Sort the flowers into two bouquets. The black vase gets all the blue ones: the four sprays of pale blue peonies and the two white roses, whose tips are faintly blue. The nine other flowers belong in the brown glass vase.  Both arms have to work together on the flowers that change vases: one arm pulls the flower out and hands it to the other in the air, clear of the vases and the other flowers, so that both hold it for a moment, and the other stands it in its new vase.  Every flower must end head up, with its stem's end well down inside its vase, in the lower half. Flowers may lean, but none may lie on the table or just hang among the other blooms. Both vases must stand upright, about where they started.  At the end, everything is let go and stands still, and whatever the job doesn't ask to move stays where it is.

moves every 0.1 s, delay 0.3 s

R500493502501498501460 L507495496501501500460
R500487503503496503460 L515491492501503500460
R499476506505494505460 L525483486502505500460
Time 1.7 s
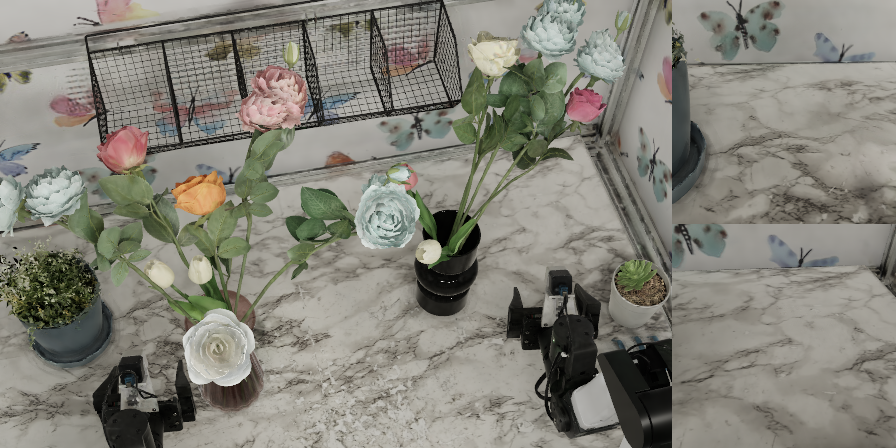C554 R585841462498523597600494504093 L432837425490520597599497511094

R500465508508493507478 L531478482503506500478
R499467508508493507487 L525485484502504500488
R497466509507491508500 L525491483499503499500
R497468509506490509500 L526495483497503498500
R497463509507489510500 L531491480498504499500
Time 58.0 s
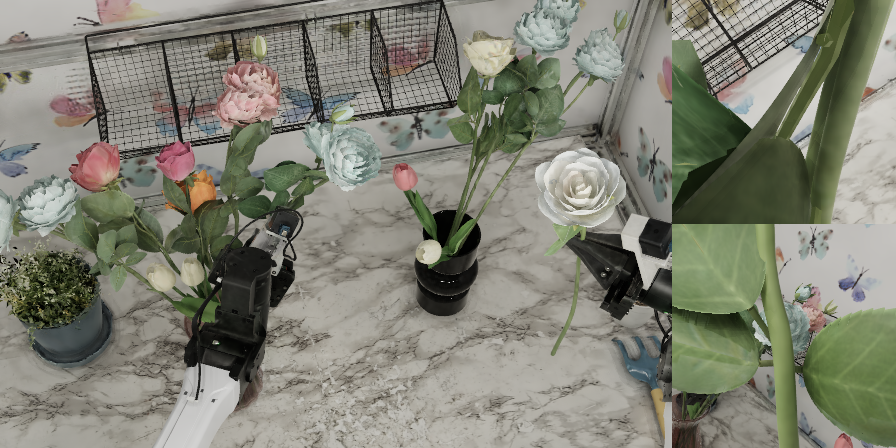C554 R568735415414490549550478584002 L474790452501528596589544486005

hold
R500500500500500500509
L499496500500500501509
L500490500501499500500
L500480499502499499500
L500471499503499498500
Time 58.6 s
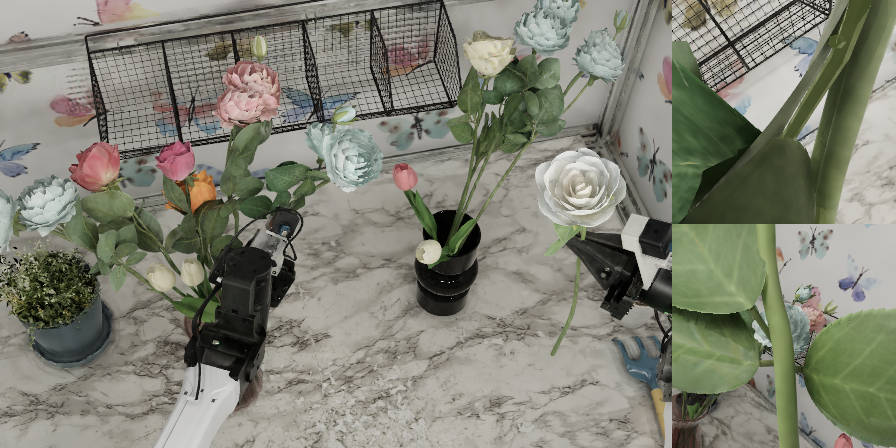C554 R568735415414490549550478584003 L474790452502528596589544485003

L500461497504499497500
L500454496505498495509
L500465496504498495500
R499496506500502500500 L499466494504498495500
R497493513499504501500 L499467492503498494500
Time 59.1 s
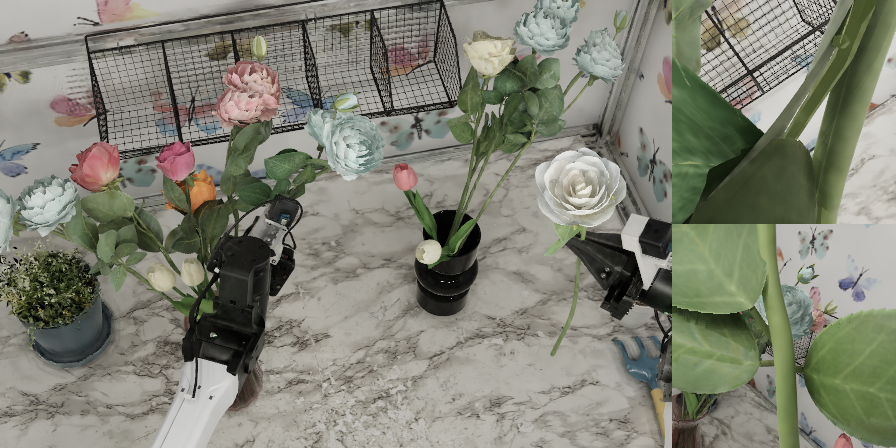C554 R568735415414490549550478584003 L474781453502525597589544487004

R498492516499505501500 L499466492503499494500
R499492529498509502500 L498459491504499493500
R499491539497513503500 L498459489503499493500
R498490540497513502500 L498464489503499494500
R498484551497517503500 L499460489502499494500
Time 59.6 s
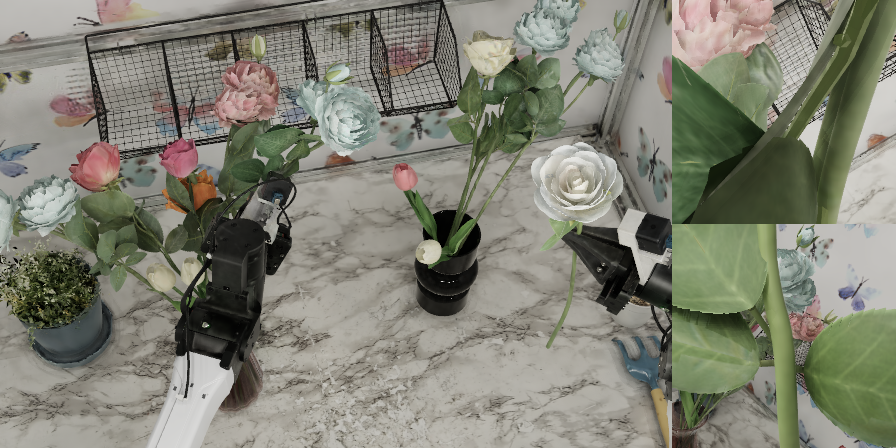C554 R566732415414488549550477583003 L474768452501520598590542491005

R497477560497521504500 L499458489501499495500
R495472567498524504500 L501453489501499495500
R497472572498527505500 L502454489500499496500
R500480568498527504500 L503466491498499497500
R501487562497525503500 L505477494496499498500
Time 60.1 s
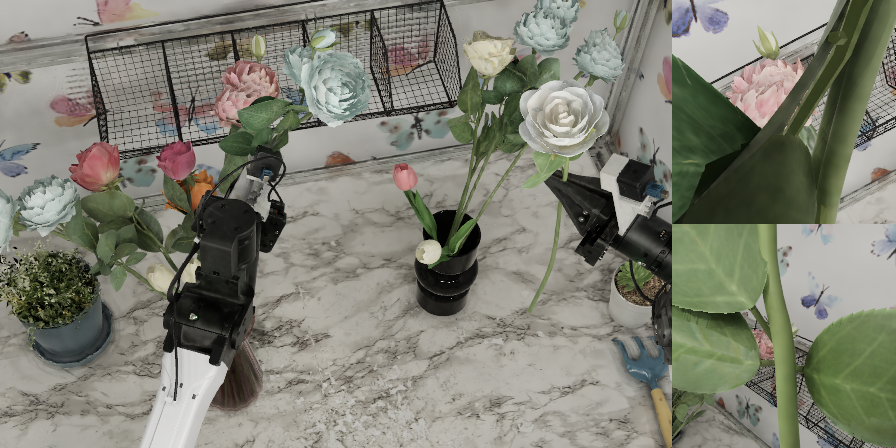C554 R562723430421486560561481577003 L473747449501513599593537494005

R503490548499522503500 L505491496494499499500
R502495544499521502500 L509494496494500498500
R499503545499521502500 L511494494495501498500
R498506542498518502500 L511494493496502497500
R498515542498518502500 L516494489498504496500
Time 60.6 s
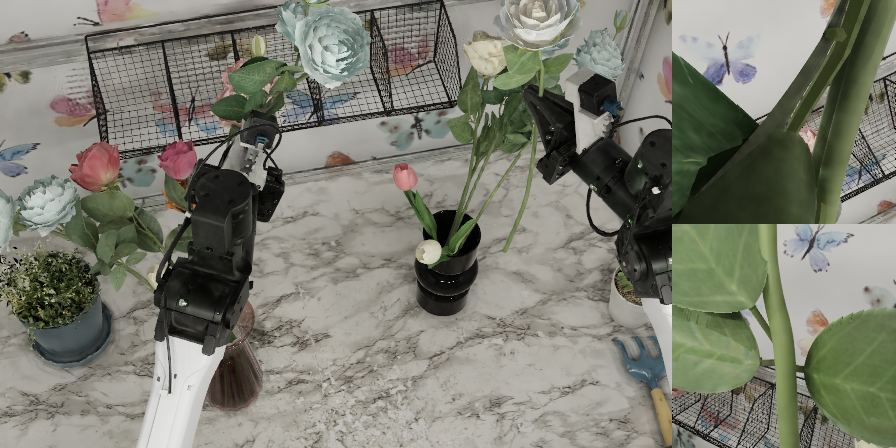C554 R558716453440485578580487559003 L473729446501508600593535496005

R499516541499519502500 L521496487499505496500
R498516538500518503500 L526495486500507495500
R497518538500518503500 L532495483502509494500
R497522539499517503500 L535495479503510492500
R497519534500515503500 L534496478504511491500
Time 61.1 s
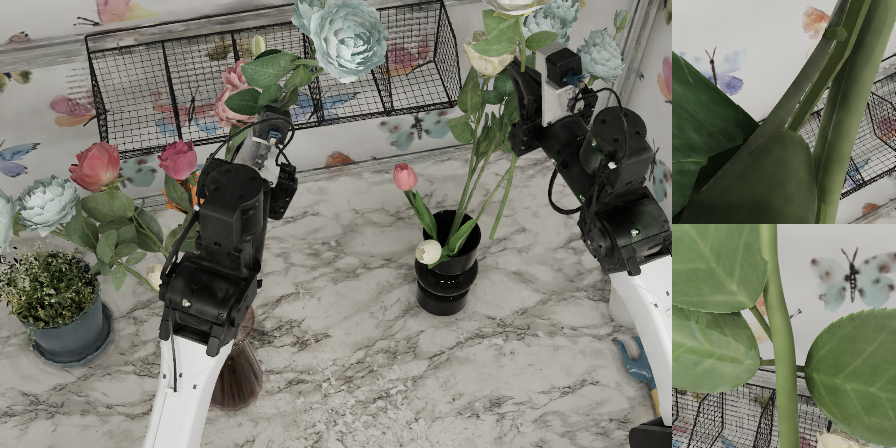C554 R555721467457490590590491542003 L479724443506509599594534492005

R498515529501513503500 L531494473505511489500
R498511524501511503500 L527492469506512486500
R498508519502509503500 L524492470505511486500
R497504514502506503500 L521495474503511487500
R497500509503503503500 L516498479502510488500
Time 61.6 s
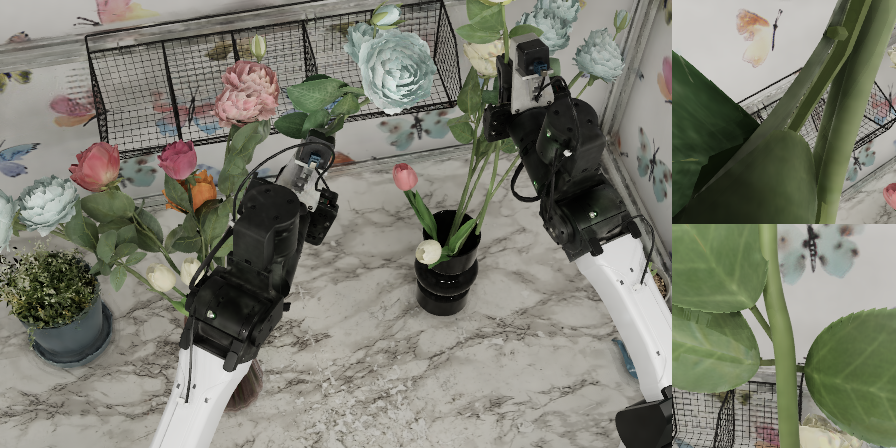C554 R554730479475494597597492525003 L493730438519512597592532478005

R497498506503501503500 L514504483500509490500
R497497505503500503500 L513504484500508491500
R496498505503500503500 L511497485501507492500
R496499505502500502500 L508495486501506492500
R496500504 L506494487501505492500
